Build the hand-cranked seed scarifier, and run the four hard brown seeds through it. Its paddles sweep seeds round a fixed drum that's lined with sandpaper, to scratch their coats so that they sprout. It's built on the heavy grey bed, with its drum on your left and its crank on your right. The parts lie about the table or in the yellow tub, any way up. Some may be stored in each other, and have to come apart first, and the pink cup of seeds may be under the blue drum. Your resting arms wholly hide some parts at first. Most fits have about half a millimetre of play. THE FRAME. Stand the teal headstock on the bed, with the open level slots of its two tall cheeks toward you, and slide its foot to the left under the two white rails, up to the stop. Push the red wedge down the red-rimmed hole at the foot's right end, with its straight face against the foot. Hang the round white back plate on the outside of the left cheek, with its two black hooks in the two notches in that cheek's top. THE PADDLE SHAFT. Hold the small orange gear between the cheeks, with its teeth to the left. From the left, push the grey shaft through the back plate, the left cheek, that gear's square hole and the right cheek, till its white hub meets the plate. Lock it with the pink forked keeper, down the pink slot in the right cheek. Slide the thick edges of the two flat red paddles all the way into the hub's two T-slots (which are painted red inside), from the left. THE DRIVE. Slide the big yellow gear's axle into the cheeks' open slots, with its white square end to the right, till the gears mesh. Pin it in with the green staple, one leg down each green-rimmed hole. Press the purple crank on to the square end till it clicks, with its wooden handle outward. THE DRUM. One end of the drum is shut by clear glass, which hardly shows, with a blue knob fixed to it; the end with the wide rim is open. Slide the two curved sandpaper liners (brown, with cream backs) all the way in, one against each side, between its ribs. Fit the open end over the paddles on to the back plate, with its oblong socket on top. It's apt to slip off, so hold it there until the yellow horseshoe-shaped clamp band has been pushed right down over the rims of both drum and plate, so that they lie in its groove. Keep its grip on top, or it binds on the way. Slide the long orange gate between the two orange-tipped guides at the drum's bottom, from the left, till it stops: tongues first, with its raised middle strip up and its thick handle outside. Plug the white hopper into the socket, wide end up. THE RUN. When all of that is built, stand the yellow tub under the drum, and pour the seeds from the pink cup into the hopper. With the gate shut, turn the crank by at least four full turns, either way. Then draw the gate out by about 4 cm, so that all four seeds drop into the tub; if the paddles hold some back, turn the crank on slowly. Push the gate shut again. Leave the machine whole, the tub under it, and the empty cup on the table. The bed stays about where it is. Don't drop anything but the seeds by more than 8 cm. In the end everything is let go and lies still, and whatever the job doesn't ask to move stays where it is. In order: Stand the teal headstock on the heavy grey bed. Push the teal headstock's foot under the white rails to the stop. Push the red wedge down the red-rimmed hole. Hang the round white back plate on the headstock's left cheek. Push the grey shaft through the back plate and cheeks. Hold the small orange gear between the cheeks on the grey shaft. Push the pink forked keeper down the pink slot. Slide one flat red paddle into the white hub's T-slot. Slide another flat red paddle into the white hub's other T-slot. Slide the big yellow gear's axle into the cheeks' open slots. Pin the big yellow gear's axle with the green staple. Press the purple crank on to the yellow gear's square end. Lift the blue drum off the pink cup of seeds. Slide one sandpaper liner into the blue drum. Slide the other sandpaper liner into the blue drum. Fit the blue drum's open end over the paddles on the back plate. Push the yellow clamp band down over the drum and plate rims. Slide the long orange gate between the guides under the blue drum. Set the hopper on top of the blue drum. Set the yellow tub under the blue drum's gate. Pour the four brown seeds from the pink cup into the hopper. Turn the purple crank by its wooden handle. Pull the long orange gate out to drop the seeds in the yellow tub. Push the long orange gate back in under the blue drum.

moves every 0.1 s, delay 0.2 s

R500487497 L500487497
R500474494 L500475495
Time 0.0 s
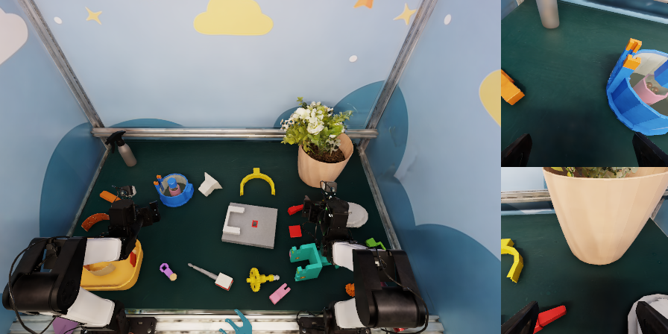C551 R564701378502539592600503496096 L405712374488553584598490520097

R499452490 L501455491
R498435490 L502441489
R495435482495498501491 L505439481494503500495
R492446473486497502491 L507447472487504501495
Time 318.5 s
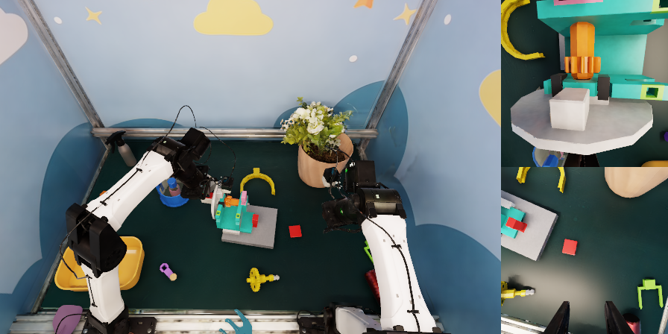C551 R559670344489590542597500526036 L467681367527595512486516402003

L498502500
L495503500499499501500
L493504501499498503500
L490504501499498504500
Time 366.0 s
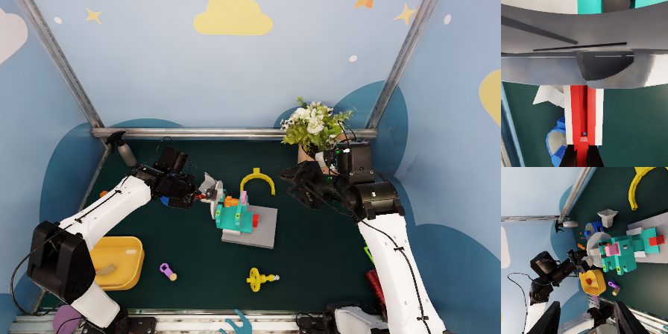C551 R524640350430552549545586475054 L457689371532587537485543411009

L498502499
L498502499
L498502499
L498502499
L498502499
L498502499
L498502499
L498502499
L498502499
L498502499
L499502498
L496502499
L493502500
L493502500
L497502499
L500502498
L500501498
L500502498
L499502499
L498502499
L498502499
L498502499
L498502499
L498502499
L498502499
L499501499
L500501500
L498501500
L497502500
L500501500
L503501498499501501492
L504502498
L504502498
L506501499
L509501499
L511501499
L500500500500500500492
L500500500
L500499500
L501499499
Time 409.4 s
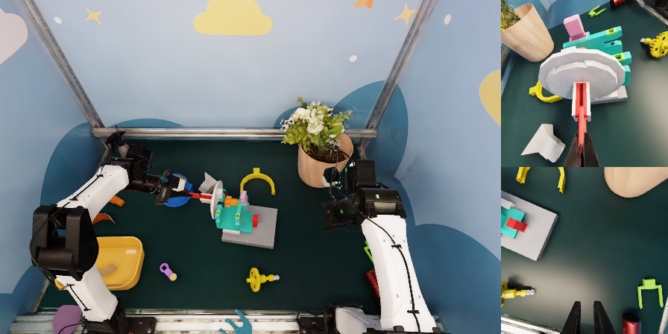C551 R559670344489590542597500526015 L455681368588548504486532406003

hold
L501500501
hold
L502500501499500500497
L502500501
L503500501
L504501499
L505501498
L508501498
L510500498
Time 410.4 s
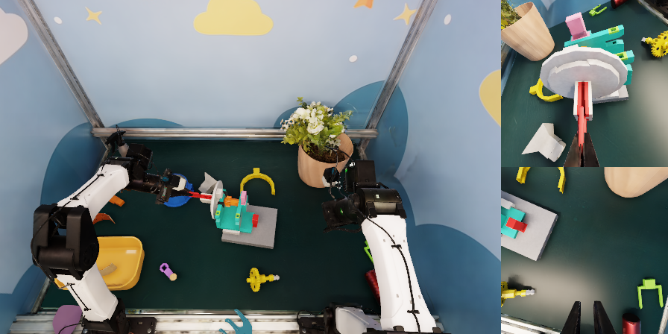C551 R559670344489590542597500526015 L455681369588548504487532406003

L511501497
L514501496
L500500500500500500497
L500500500500500500497
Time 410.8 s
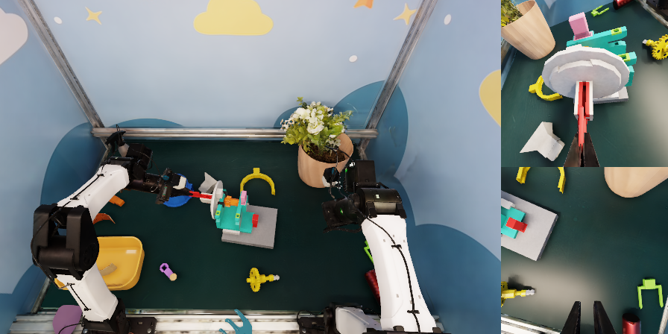C551 R559670344489590542597500526015 L455681369588548504489530405003

hold
L503500499
L501500499
L500500498503502500497
L499500497504503500497
L499500495505504500497
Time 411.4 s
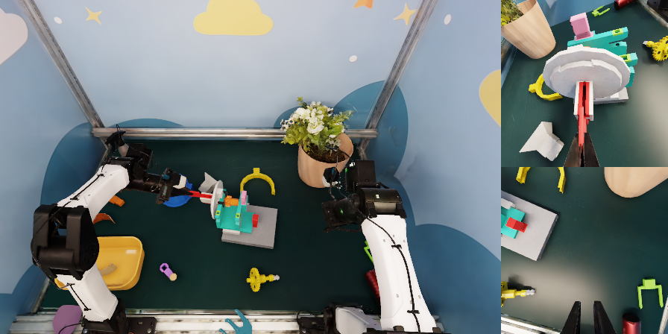C551 R559670344489590542597500526015 L455681369588548505489529405003

L500500495504504500497
L501500495502503500497
L501500496
L501500496
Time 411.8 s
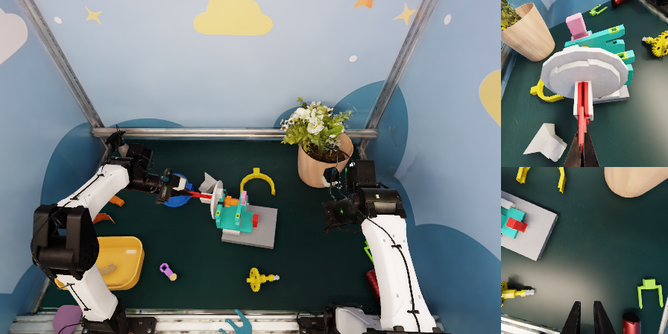C551 R559670344489590542597500526015 L455681369588548504486533407003

L501500497
L501500497
L501500497
L501500497
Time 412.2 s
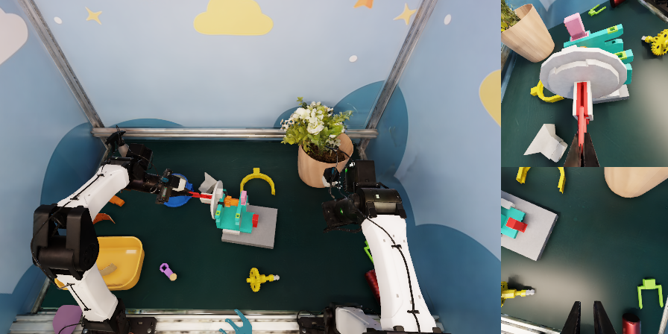C551 R559670344489590542597500526015 L455681368588548504486534407003

L501500498
L501500498
hold
hold
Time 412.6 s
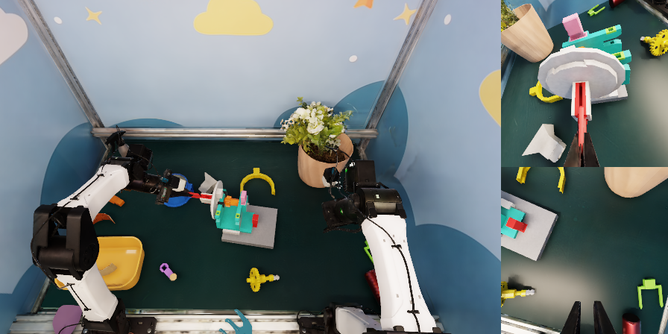C551 R559670344489590542597500526015 L455681368588548503485533407003

L500500499
L499499500
L499500502493500500497
L501500503487500499497
L501500503488500499497
L502500498492500499497
L501501496495500499497
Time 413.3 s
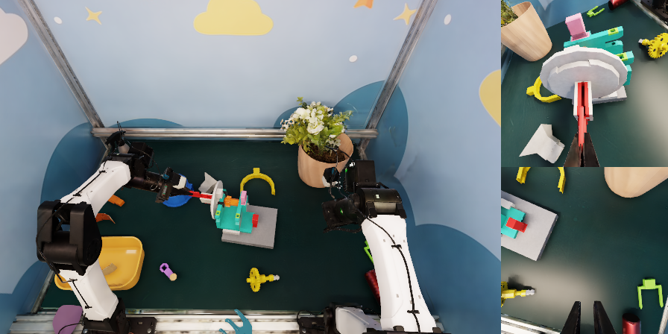C551 R559670344489590542597500526015 L455681369588548500485528405003

L501501497497500499497
L501501498
hold
hold
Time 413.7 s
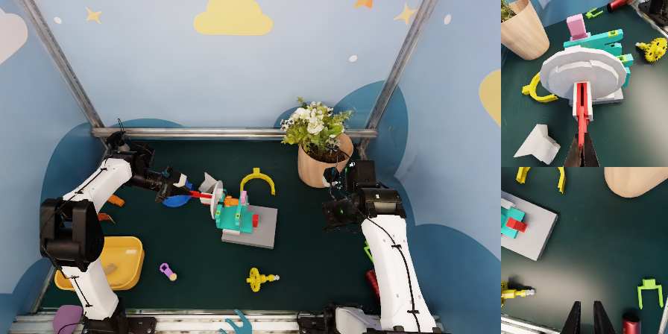C551 R559670344489590542597500526015 L455681369588548499485524404003

hold
hold
hold
hold
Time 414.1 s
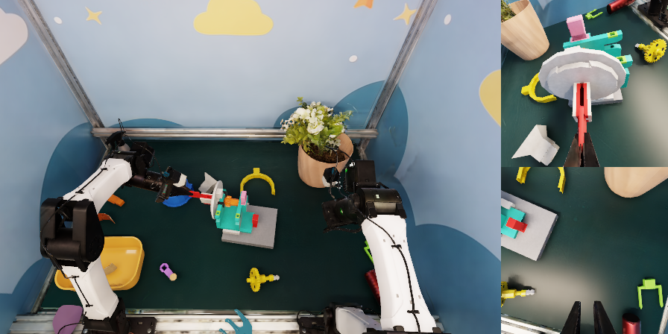C551 R559670344489590542597500526015 L455681369588548498485524404003

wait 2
L502501499
L503501499
L503501499
L503501499
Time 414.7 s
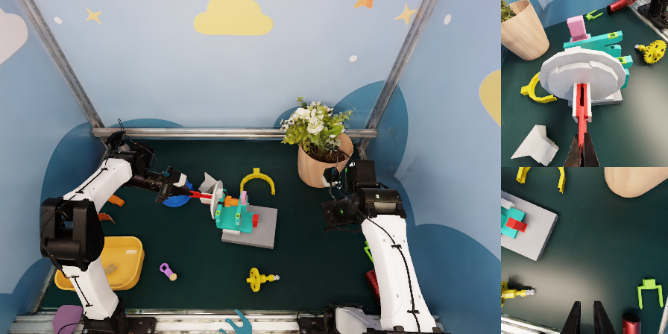C551 R559670344489590542597500526015 L455681369588547498485523404003

L504501499
L505501499
L505501499
L508501499
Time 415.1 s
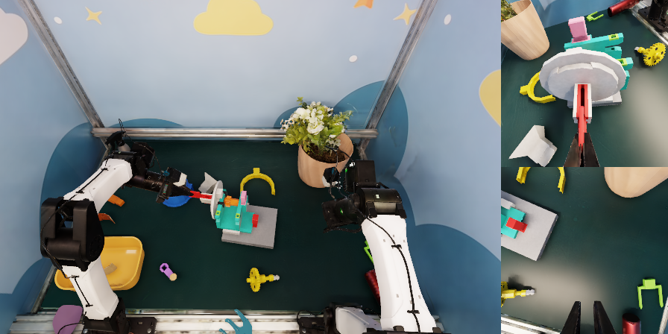C551 R559670344489590542597500526015 L455681369588547498487521403003

L511501498503501502497
L500500500500500500497
L500500500500500500497
hold
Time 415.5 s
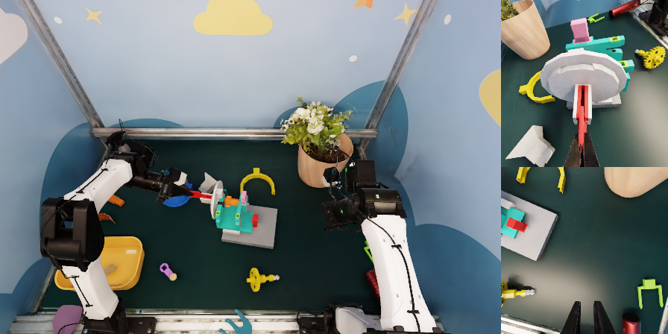C551 R559670344489590542597500526015 L455681369589546498488519402003

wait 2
L504500500
L507500500
L508500500
L510500499
L510501499
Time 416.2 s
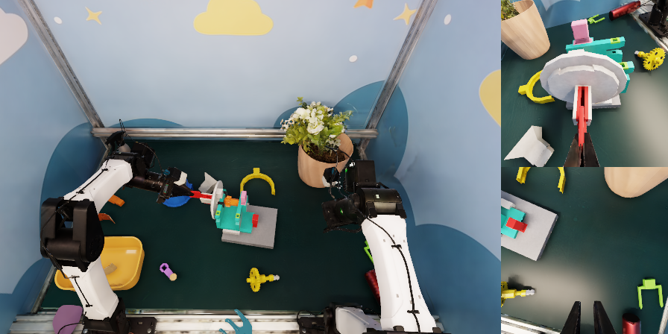C551 R559670344489590542597500526015 L456681369589545498488518402003

L507501500
L507501500
L508501499503500502497
L509501499504500503497
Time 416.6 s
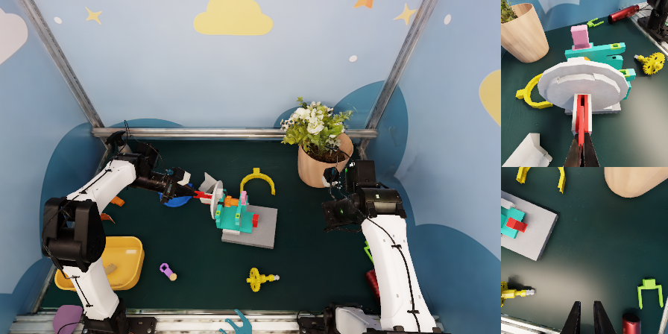C551 R559670344489590542597500526015 L459681368590544497488517402003

L500500500500500500497
hold
hold
hold
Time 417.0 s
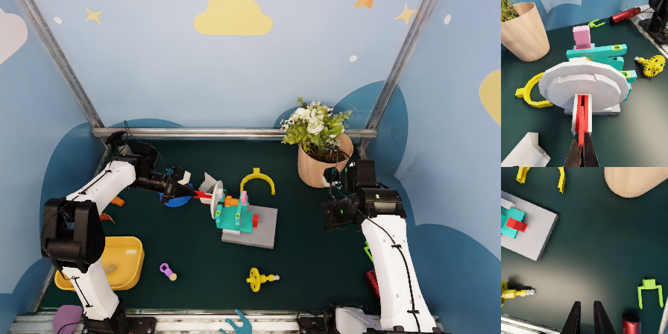C551 R559670344489590542597500526015 L459681368590544497490515402003

L504499500502501502508
L507499500503502503500
L509499500504503505500
L509499500504503505500
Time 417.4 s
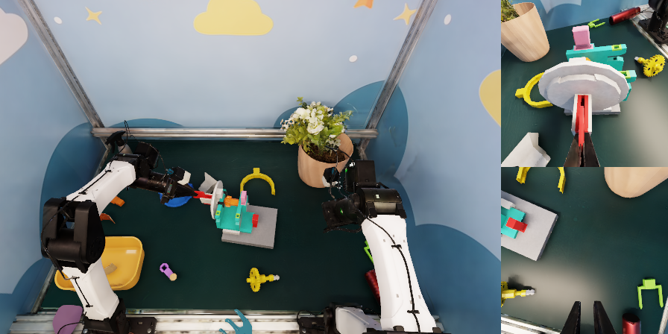C551 R559670344489590542597500526015 L459681368590544497489515402004

L511499499503503503500
L510499499503502502500
L510499499
L512499499
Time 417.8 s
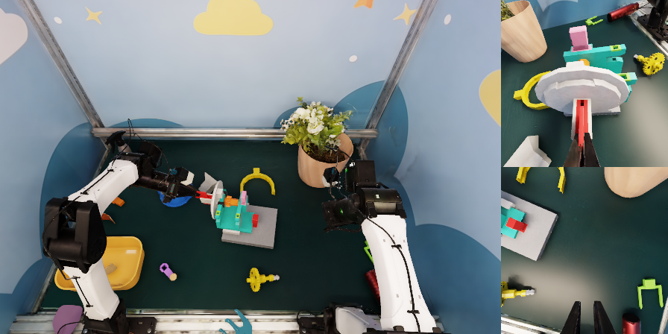C551 R559670344489590542597500526015 L461681368589546496487516402004

L514499498
L514499498502501501500
L515499497503502501500
L517499496504502501500
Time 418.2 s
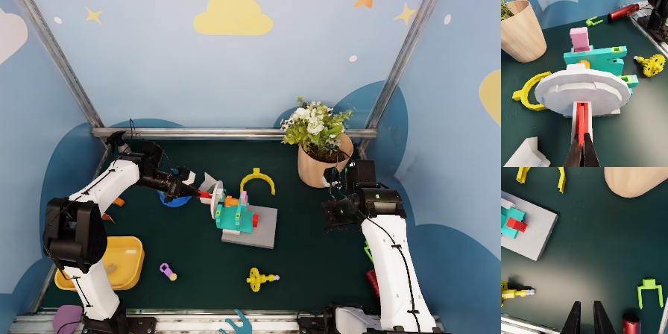C551 R559670344489590542597500526015 L462681368589546496487515402004

L517500496504502501500
L513500496504502501500
L507500498504501502500
L505500499503500502500
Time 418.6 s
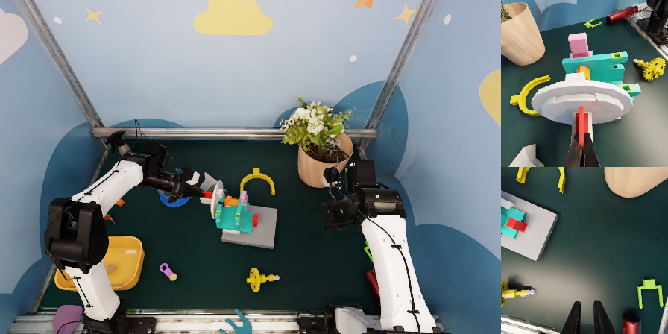C551 R559670344489590542597500526015 L465681367589545494486515402004

L505500499503500502500
L505500499504500502500
L504500498504500502500
L504500498504501502500
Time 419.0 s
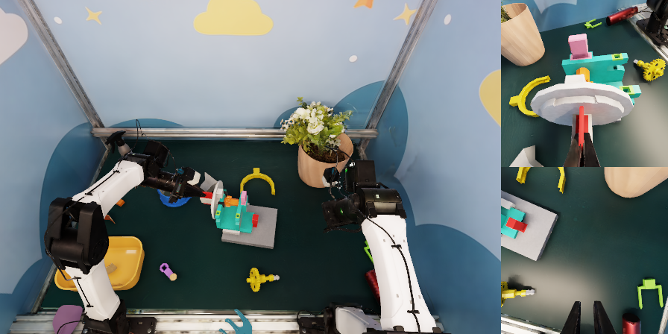C551 R559670344489590542597500526015 L466681367589545494486515402004

L504500498504501502500
L504500498504501502500
L505500499504501502500
L503500500502500501514
L501500501501500500510
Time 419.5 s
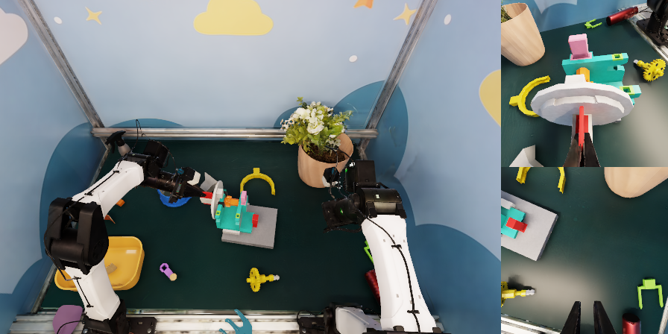C551 R559670344489590542597500526015 L466681367589545494486515402004

L500500501501500500505
L498500502
L499499502
L499498502
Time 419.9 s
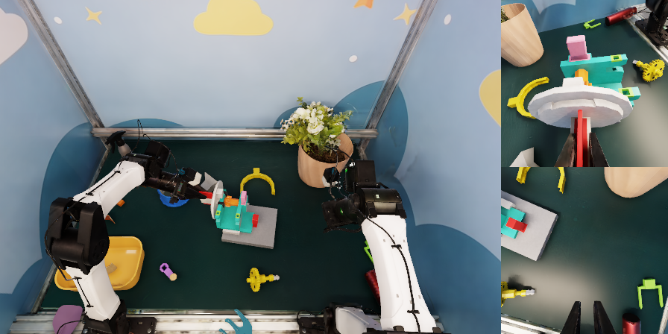C551 R559670344489590542597500526015 L466681367589545493485514402014

L499498502
L499498502
L500498502
L500498502
L500498501
L500498502
L500498501
L500498501
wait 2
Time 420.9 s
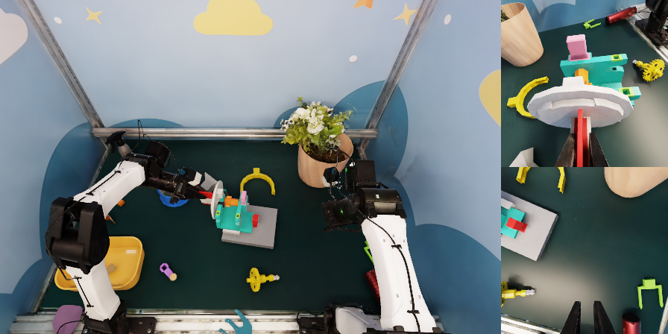C551 R559670344489590542597500526015 L466681367589545493485514402014

hold
L492495501
L484492503
L485492503
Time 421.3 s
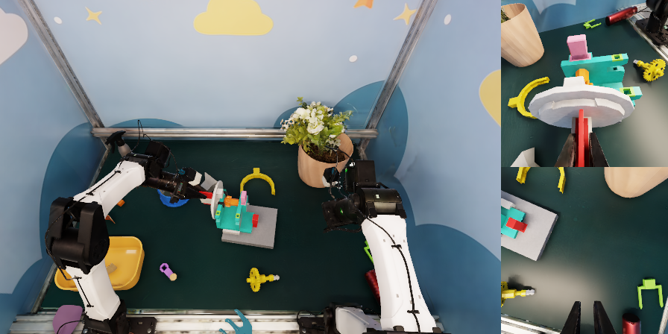C551 R559670344489590542597500526015 L466681367589545494485515402014

L482493501
L484498497497500500500
L484498497496500500500
L485498498496500500500
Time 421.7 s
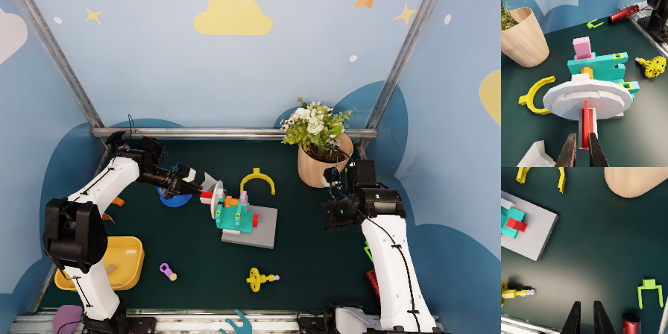C551 R559670344489590542597500526015 L462677369589546496486519403014

L490500498496500500500
L492501497496500500500
L492501497495500499500
L490499498496500499500
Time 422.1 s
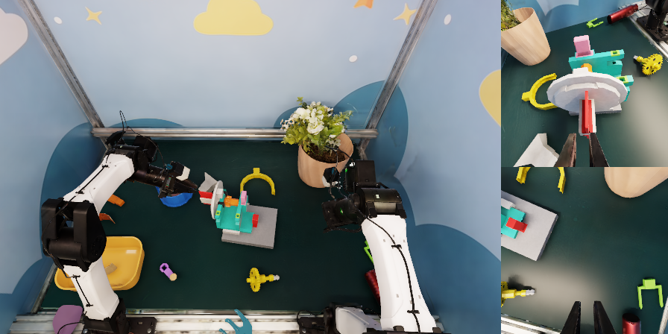C551 R559670344489590542597500526015 L458675369589546496486519403014

L489498499496500499500
L490499498496500499500
L494501498496500499500
L496502497495500499500
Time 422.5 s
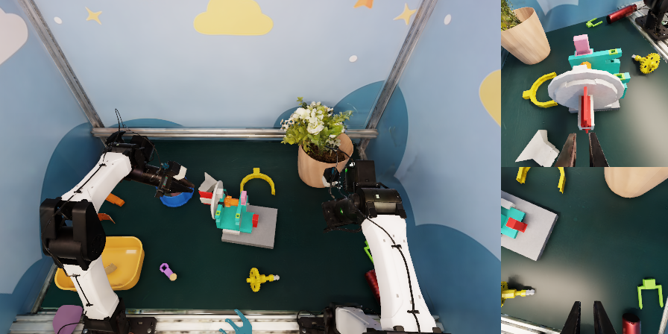C551 R559670344489590542597500526015 L456675369588546496486519403014

L497503498496500499500
L498503499496500499500
L498503499496499499500
L498503499496499499500
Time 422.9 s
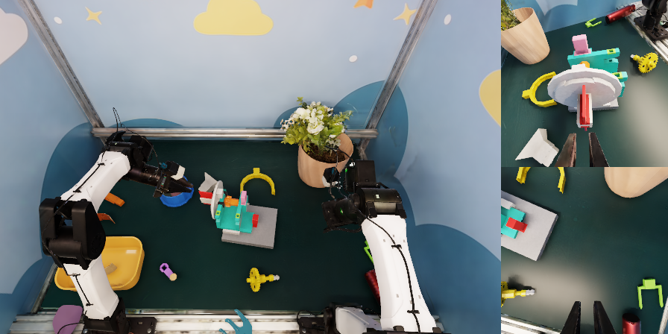C551 R559670344489590542597500526015 L455674368588547496485519403014

L498502499496499499500
L499502499497499499500
hold
hold
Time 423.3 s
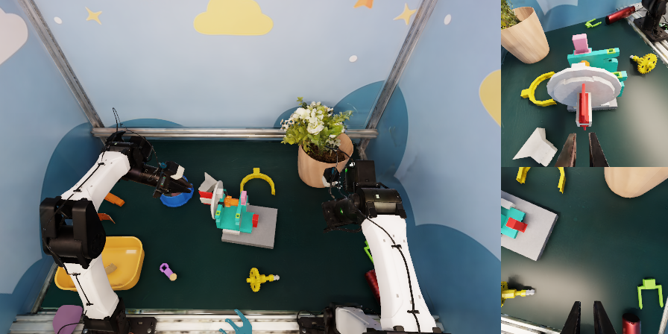C551 R559670344489590542597500526015 L455675368589546495486517402014

hold
R494504497501495500507
R488508493501490499507
R481515487502484499515
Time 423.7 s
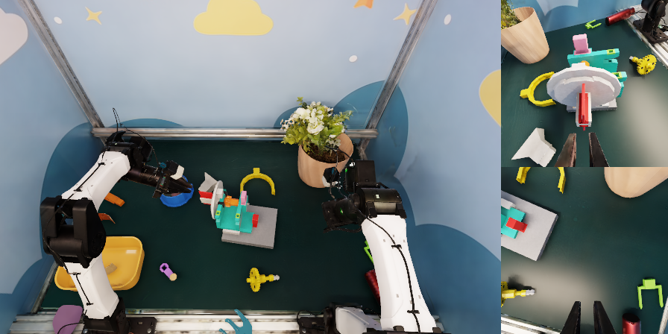C551 R559670344489590542597500526016 L455675368589545495486516402014

R475519483503479499512
R472521482505476499518
R472520483506474499512
R471520484507473500517
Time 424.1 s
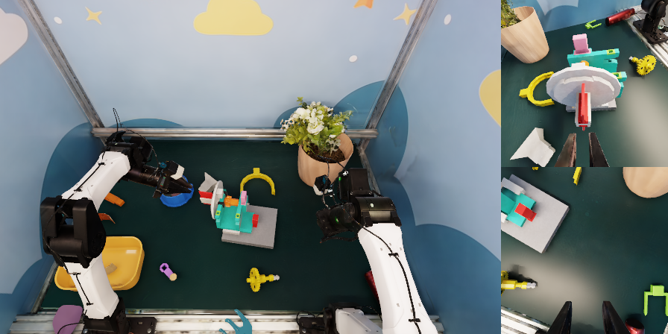C551 R554675340484590541592499539034 L455675368589545495486515402014

R471520485507473500512
R470520485507473500518
R470520485507473500512
R470520485507473500518
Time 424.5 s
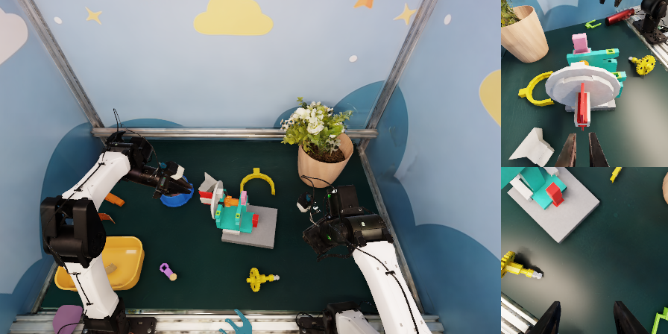C551 R546682333474588539579497561056 L455675368589545495487515402014

R471520485508474501512
R471520484508474501518
R471520484508474502512
R470519484508474502507
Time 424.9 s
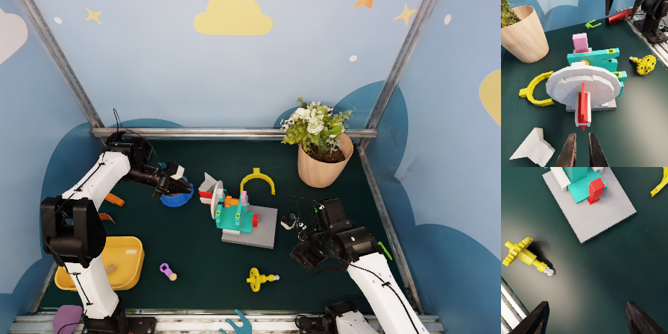C551 R537689328464587535560493580078 L455675368589545495487515402014

R470520484508474502500
R470520484508474502500
R470519484508474503500
R470519484508475504500
